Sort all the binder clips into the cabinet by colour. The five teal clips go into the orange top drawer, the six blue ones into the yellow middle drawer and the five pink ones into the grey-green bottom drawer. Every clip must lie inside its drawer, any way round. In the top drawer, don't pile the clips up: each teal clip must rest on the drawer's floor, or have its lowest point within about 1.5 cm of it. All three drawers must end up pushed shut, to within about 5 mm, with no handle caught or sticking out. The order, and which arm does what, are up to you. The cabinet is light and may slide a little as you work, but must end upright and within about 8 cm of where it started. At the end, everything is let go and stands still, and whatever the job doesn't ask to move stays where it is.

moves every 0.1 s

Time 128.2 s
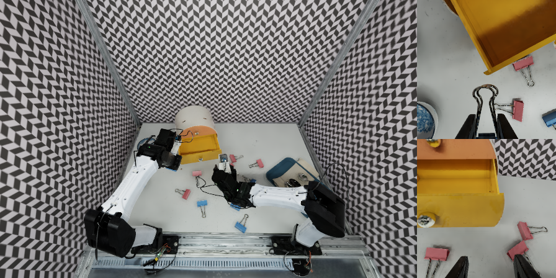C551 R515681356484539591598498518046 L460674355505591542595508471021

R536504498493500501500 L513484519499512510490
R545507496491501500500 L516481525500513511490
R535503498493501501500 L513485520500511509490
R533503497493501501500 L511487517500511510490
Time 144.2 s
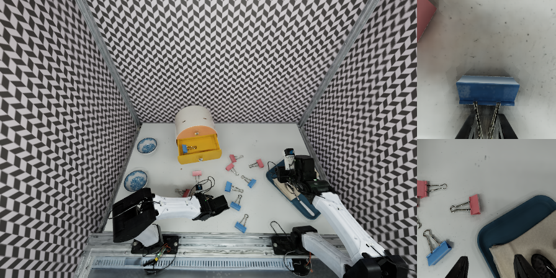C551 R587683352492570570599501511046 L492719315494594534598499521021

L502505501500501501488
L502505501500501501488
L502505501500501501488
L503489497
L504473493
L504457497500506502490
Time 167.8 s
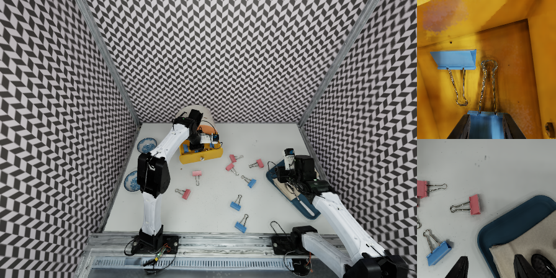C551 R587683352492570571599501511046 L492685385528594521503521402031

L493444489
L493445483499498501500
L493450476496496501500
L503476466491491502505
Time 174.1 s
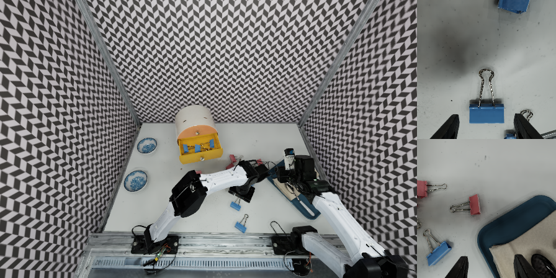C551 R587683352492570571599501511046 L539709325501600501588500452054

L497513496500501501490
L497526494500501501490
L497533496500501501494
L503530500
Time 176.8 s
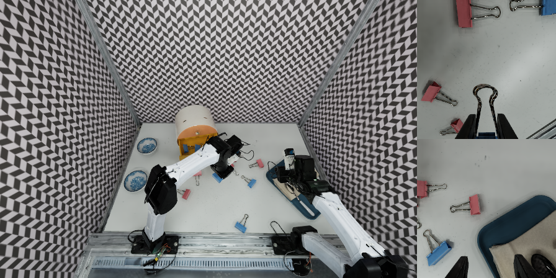C551 R587683352492570571599501511046 L514686346508599511565503424021

L457447537512531495490
L464450534512529495490
L472452532511527494490
L477455527511526494490
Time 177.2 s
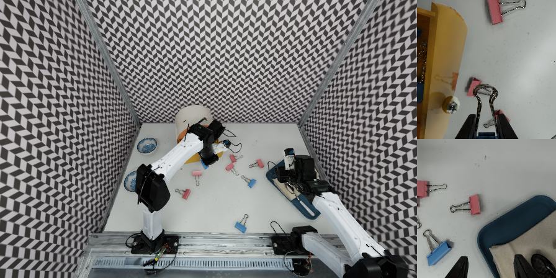C551 R587683352492570571599501511046 L501677358510598516547510412021

L478458527510525494490
L477463528509524495490
L477467529509523495490
L478475531508522496490
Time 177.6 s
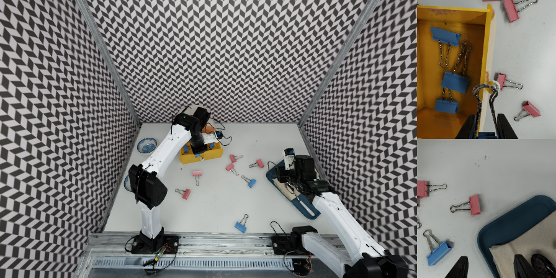C551 R587683352492570571599501511046 L493669367515596522533516407021

L481484528506521497490
L485487526505520497490
L490487521505518497490
L496486514504514496490
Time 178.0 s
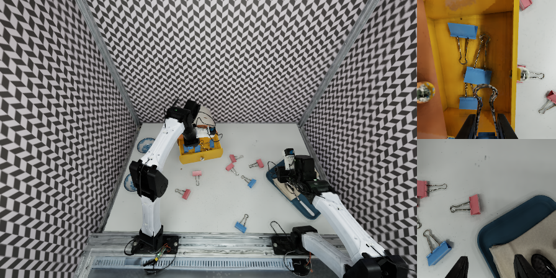C551 R587683352492570571599501511046 L485667377517596522517519403021

L499490510504512495490
L501494508503509495490
L501497509503508495490
L501498510503506495490
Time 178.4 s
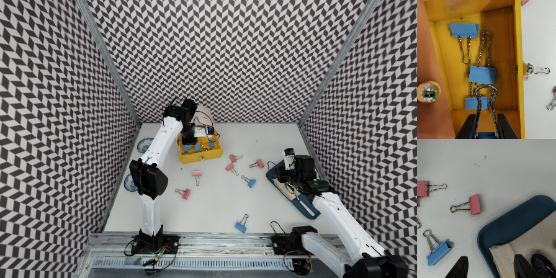C551 R587683352492570571599501511046 L483668378518596522511520403021

L502499511504506495490
L502500511504505495490
L502500510504505495490
L502499510503505495490
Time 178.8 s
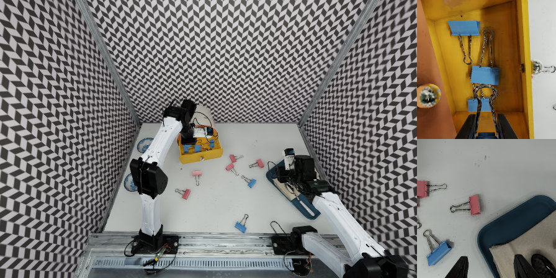C551 R587683352492570571599501511046 L482670380518596522507521402021

L503496509503504494490
L504494507503504494490
L505493506503503494490
L505492505503503494490
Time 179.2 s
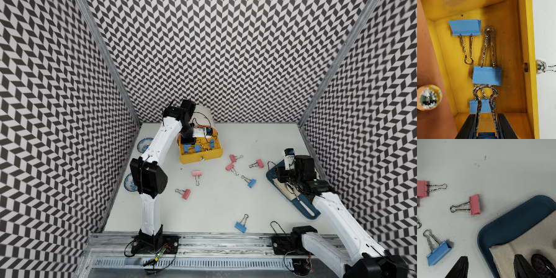C551 R587683352492570571599501511046 L482671381519596522506521402021

L505492504503502495490
L505493504503502495490
L504493504503502495490
L504493504503502495490
L504492504503502495490
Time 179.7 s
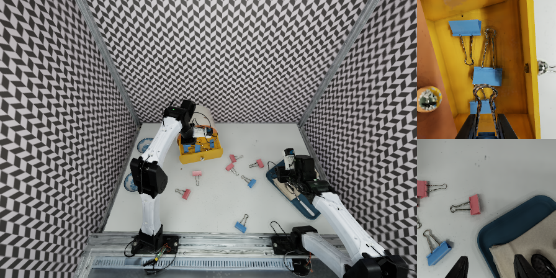C551 R587683352492570571599501511046 L482671381519596522506521402021

L504491503503502495490
L504491503503502495490
L504491503502502495490
L504491503502502495490
L504491503503502495490
L504491503503502495490
L504491503502502495490
L504491503502502495490
L504491503502502495490
L504491503502502495490
L504491503502502495490
L503491503503502495490
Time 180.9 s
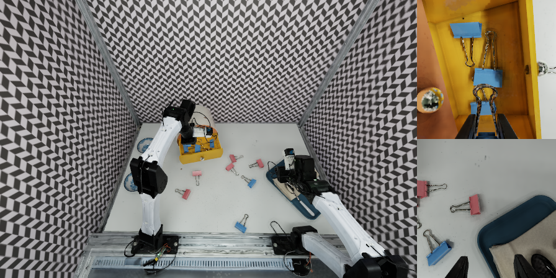C551 R587683352492570571599501511046 L482671382521595522506521402021

L503492502503501496490
L502494502502501498490
L502495501
L501495501
L501495501
L503506500502499497490
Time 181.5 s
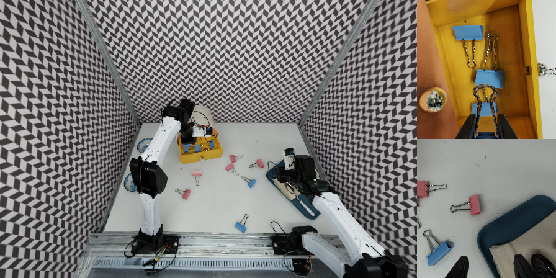C551 R587683352492570571599501511046 L483670382523595522505522402021

L504517499501497495490
L505527501501497496490
L507522505504497496490
L509514512508497496490
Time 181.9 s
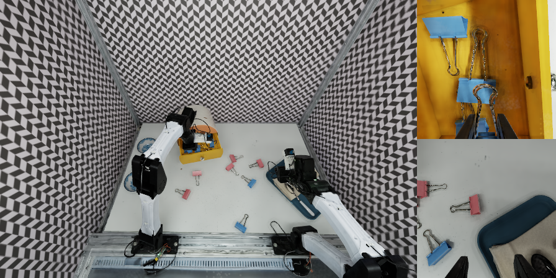C551 R587683352492570571599501511046 L483683381523596516506515401021

L510512512509498496490
L510506511508498496490
L508502509507498496490
L507494507507498497514
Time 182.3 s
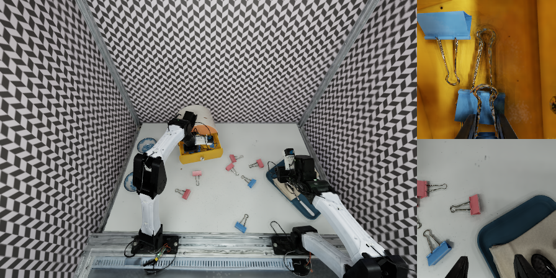C551 R587683352492570571599501511046 L484690384524595520508518402021

L505493503505499497512
L503493500504499498510
L502493497
L502493497
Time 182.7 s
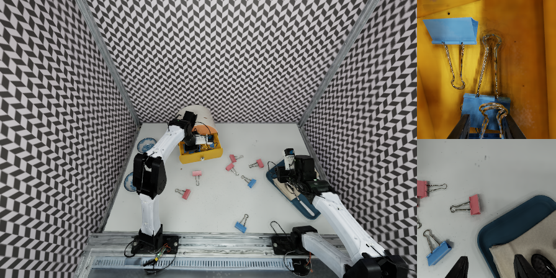C551 R587683352492570571599501511046 L485690385526594522508521403032

L501493496
L499477493
L496461490
L493446487
L493434487503499499500
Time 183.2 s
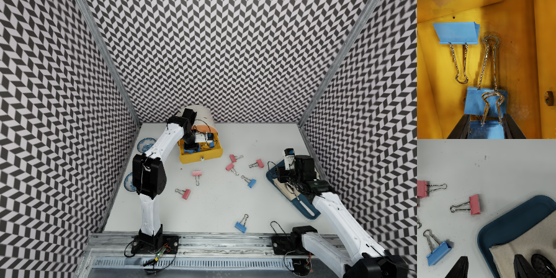C551 R587683352492570571599501511046 L485683385526594522508521403032

L496437479501498500500
L498444470498496501500
L507469460494493502500
L515488455492489502500
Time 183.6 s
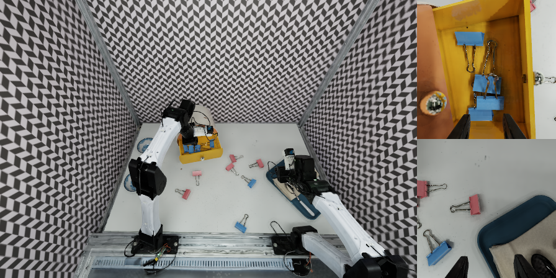C551 R587683352492570571599501511046 L486670380526594522512520403032

L523501452492488503500
L515502465495489503500
L513503471496487503506
L514503472497485503506
